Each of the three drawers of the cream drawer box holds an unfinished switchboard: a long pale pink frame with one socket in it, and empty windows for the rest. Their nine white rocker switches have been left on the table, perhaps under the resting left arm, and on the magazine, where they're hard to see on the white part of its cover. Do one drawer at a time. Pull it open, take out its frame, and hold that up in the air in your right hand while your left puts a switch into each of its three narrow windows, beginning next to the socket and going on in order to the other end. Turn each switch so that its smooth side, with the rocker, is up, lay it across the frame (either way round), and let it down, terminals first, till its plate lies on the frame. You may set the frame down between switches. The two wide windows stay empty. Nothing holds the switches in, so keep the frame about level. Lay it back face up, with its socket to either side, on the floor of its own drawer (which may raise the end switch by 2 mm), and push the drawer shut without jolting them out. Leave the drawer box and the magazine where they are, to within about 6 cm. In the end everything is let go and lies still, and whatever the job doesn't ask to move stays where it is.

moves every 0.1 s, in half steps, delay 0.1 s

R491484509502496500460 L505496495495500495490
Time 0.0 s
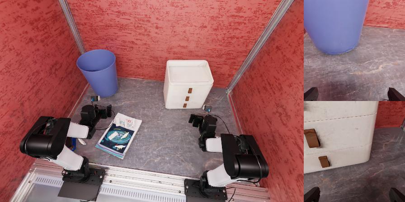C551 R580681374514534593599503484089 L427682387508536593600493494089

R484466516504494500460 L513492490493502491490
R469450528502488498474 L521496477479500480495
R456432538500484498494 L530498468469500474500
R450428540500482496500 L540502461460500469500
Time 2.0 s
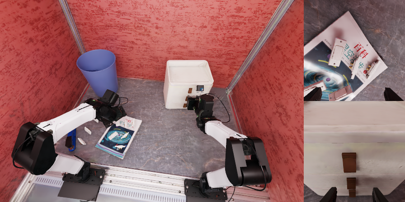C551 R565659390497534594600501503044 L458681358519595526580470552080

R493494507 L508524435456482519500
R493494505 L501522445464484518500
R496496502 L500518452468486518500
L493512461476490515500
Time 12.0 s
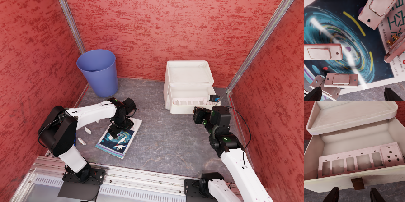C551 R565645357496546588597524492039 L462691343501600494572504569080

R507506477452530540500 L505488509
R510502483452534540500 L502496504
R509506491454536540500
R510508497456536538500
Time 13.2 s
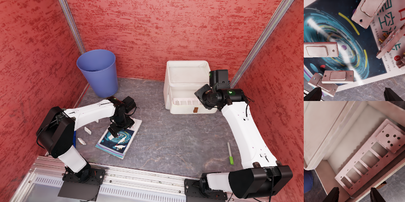C551 R565635370499578563559551438039 L463689344502600496572501569080

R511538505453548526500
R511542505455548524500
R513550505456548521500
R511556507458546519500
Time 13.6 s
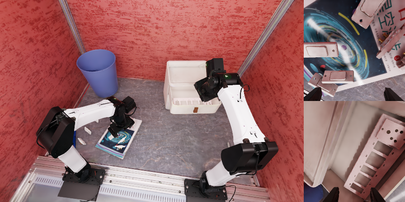C551 R565637378500585552539548421039 L463689344502600496573501569080

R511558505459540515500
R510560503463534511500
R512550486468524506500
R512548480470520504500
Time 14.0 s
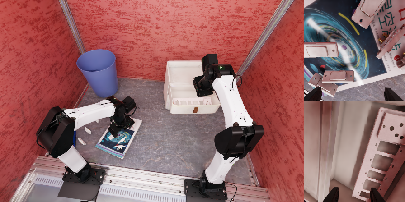C551 R565642384501590544524542412039 L463689344502600496573501569080

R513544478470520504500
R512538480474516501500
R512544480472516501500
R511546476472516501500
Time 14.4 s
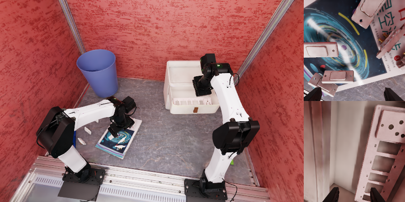C551 R565644385501592540518539410039 L463689344502600496573501569080

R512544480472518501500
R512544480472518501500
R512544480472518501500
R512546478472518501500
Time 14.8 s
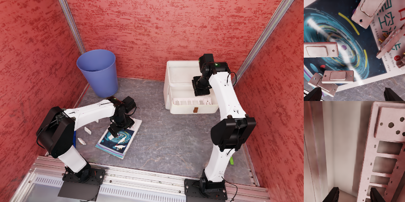C551 R565646386501593537512536408039 L463689344502600496573501569080

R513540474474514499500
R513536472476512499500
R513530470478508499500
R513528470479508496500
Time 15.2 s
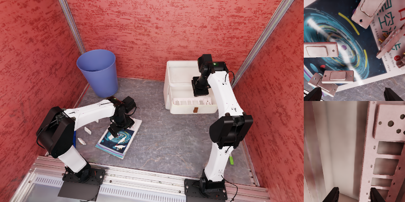C551 R565648387502594534508534406039 L463689344502600496573501569080

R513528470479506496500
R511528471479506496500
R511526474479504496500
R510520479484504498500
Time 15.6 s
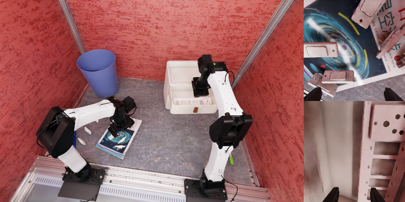C551 R566650386502595530506530405039 L463689344502600496573501569080

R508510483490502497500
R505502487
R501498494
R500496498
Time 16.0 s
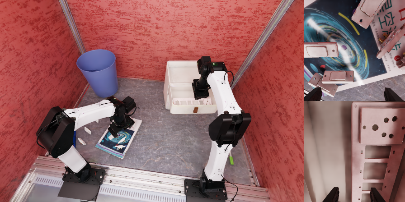C551 R567651384503597525505525403039 L463690344502600496573501569080

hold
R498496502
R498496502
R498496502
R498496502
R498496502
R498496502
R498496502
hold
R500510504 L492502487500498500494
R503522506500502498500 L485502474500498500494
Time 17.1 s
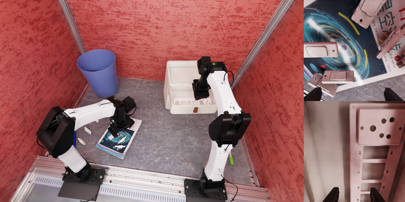C551 R567652384504597525505525403039 L463690344502600496573501569077

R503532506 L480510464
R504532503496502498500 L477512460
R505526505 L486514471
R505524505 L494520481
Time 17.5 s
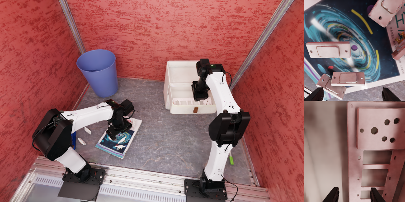C551 R567655384504597524505524403039 L460692339501600495572503569074

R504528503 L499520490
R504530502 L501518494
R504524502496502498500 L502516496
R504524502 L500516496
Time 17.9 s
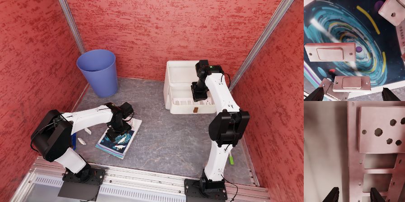C551 R567658385504597524505524403039 L460695338502600496572502569074

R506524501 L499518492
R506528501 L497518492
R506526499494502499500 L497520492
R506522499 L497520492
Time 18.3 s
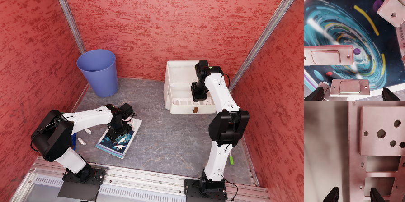C551 R567659386505597524505524403039 L460697339502600497572500569074

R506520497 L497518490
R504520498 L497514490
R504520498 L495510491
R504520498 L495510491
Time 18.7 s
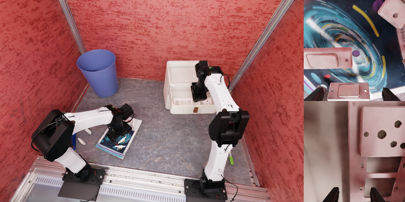C551 R568659386505597524505524403039 L460698339503600497572500569074

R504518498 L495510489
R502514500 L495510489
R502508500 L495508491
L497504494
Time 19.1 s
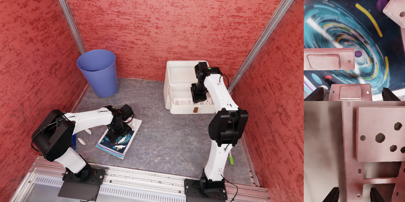C551 R568662385505597522505522402039 L460699338502600496572501569074

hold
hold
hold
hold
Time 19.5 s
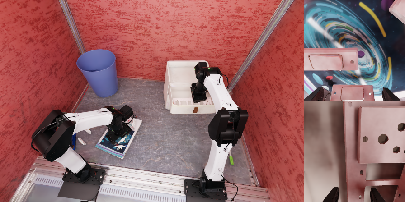C551 R568662386505597522505522403039 L460699338502600496572501570074

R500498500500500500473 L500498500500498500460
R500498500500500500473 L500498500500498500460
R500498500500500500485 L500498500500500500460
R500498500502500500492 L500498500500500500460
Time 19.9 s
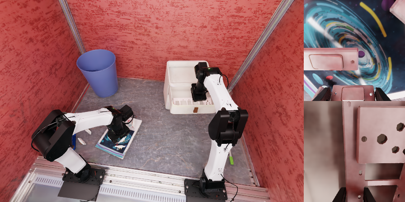C551 R568662386505597522504522403020 L460699338502600496571501570056

R500498500502500500492 L500498500500500500460
R500498500502500500492
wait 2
R498480500506498499490
R497460506510498501490
R497438504514498500490
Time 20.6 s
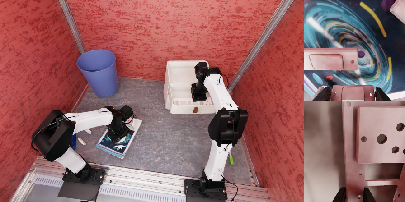C551 R568662386505597523504522403021 L460699338502600496571501570056

R495416505520498500490
R494402501522496501490
R495398495522496501490
R494390487524496501490
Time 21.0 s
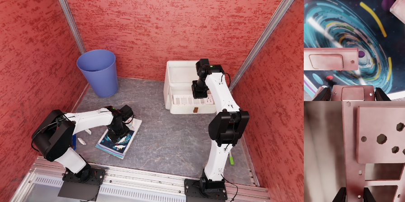C551 R568654388505596529504529404021 L460699338502600496571501570056

R496386482528496501490
R493386473528496501490
R490388465528496501490
R479404444522496499490
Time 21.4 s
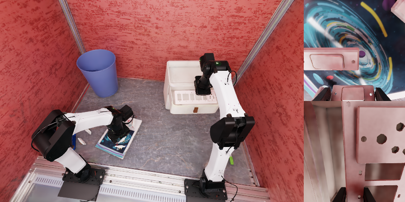C551 R568642384505593537504537407021 L459699337502600496571502570056

R473422427516496498490
R468442419508494499490
R466462416502496500490
R468476415498496498490
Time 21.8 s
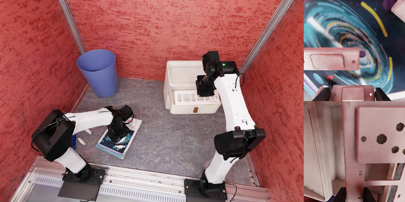C551 R564634373504591541507541409021 L459699337502600496571502570056

R467486411496498498490
R476484434
R476488434498498500490
R472498433494498499490
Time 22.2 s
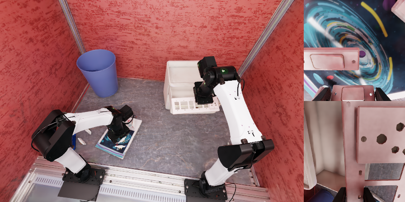C551 R560634362505593537508537407021 L459699337502600496571502570056

R462510420490496497490
R470502439494496499490
R475512443492496499490
R473522447488494497490
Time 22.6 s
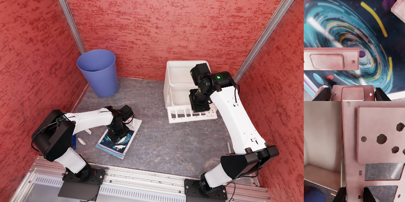C551 R554637352505595531512530405021 L460699337502600496571502570056

R467540440483492496490
R470524455490492499490
R475528459488494499490
R473534463488494499490
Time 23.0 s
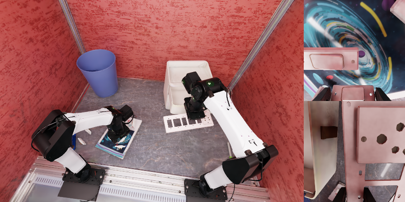C551 R550645345506597521517520403021 L460699337502600496571501570056

R467546460484494498490
R459554459482492498490
R457554463482492498490
R460552467482494498490
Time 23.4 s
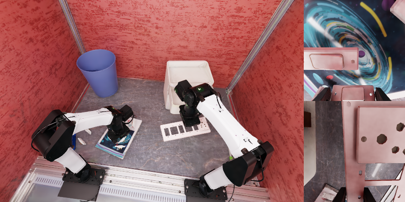C551 R546655338510599511521509403020 L460699337502600496571501570056

R462550470482494498490
R467542476484496498490
R471536477486498500490
R473530479488498499490
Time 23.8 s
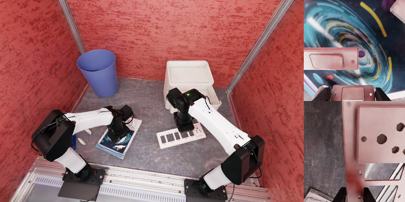C551 R542662335513599504524500403020 L460699337502600496571501570056

R475526479488498499490
R480516484492498501490
R484514484492498501490
R486512484492498501490
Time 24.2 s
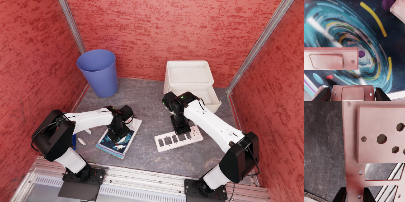C551 R540666333514599501525498403020 L460699337502600496571501570056

R484514484490498499490
R484514484490498499490
R484516482490498499490
R486516482490498499490
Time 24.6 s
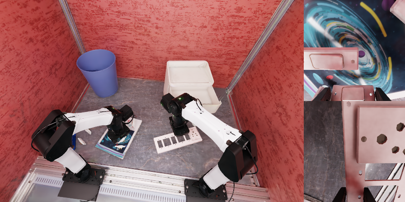C551 R538668332515599499526495404020 L460699337502600496571501570056

R486510482490498499490
R488506485492500501490
R490502487492500501490
R493500489492500501490
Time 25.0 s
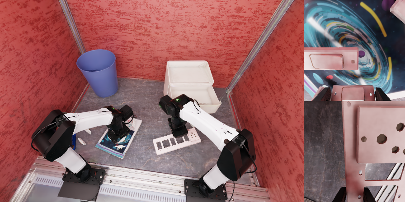C551 R538669331516599498526494404020 L460699337502600496571501570056

R493500489492500501490
R493500489492498501490
R495498489
R497494490
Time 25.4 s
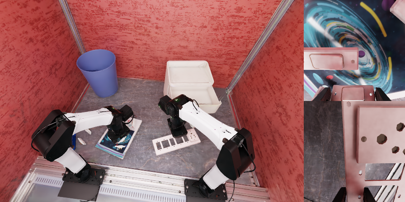C551 R537670331515599496526492404020 L460699337502600496571501570056

R499494494
R500494498
hold
hold
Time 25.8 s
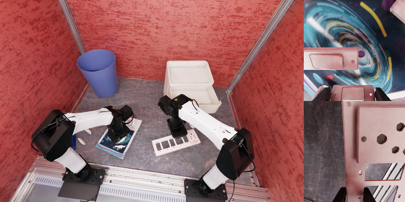C551 R537669330515599495526491404020 L460699337502600496571501570056

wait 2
R500516500
R500532500
R498562504504500502490
R495586511506500503490
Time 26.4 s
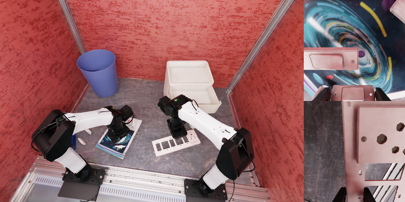C551 R537673329516598493527489404020 L460699337502600496571501570056

R492568515509500505490
R487564522511500505490
R487568522511500505490
R493576511506500503490
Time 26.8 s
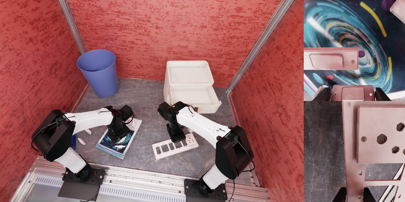C551 R537683329515599495527491404020 L460699337502600496571501570056

R499574506504500502490
R497560508
R497550508506500501490
R497544508
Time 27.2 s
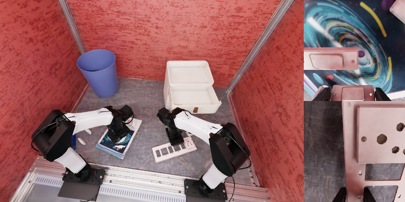C551 R537692329516599494527490404020 L460699337502600496571501570056

R499540506
R501536506
R501532506
R501528506
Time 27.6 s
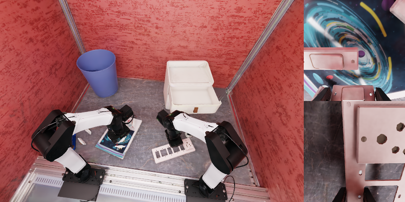C551 R537697329516599494528490404020 L460699337502600496571501570056

R502526504
R502524502
R504524502
R504524502
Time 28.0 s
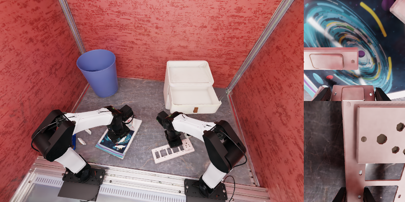C551 R536699330515599495528491404020 L460699337502600496571501570056

R504526500
R504520500
R504516500
R504512502502502500514
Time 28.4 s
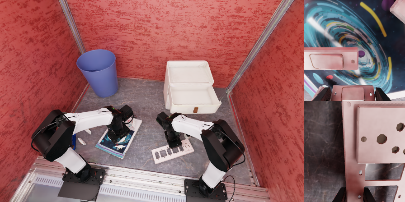C551 R536701330515599495528491404020 L460699337502600496571501570056

R506510499502502500514
R506510499502500500511
R506510499
R504508500
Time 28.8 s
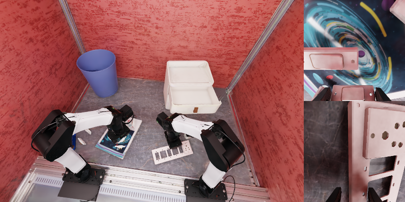C551 R537702329515599495528491404033 L460699337502600496571501570056

R502504502
R497486508
R491468511504500502500
R501452508509500505540
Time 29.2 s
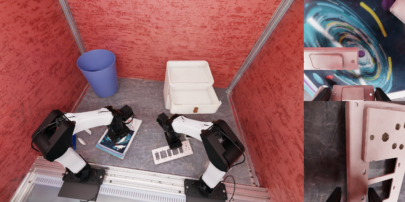C551 R537702329515599495528491404033 L460699337502600496571501570056

R512440503511500507540
R537444489514496514533
R560454481516494518514
R569472474514492518507
